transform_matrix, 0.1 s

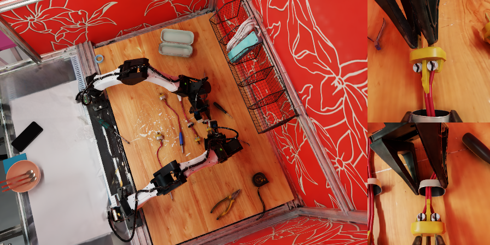R 480 -104 53, 8 73 -68, 99 -13 -3, 14. L 489 -29 20, 20 -82 -54, -91 5 -41, 34. Camera 246 -350 1400, 9 24 -97, 94 -33 1
right matrix: 0.110 0.991 0.077 0.480 0.670 -0.130 0.731 -0.104 0.734 -0.029 -0.678 0.053; gripper: 0.014
left matrix: -0.364 -0.909 0.201 0.489 -0.572 0.048 -0.819 -0.029 0.735 -0.413 -0.538 0.020; gripper: 0.034

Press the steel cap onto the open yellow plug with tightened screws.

right matrix: 0.110 0.991 0.077 0.480 0.672 -0.131 0.729 -0.105 0.733 -0.028 -0.680 0.053; gripper: 0.007
left matrix: -0.356 -0.908 0.222 0.482 -0.585 0.031 -0.810 -0.040 0.729 -0.418 -0.542 0.032; gripper: 0.023
